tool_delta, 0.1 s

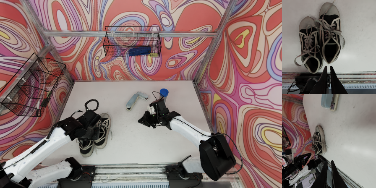R -3 733 375, -74 65 19, 63 76 -14, 8. L -272 736 290, -1 96 27, 100 0 3, 7. Camera 873, 0 78 63, 100 0 0

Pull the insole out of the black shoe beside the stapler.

R500500500500500500499 L501500502500499500499
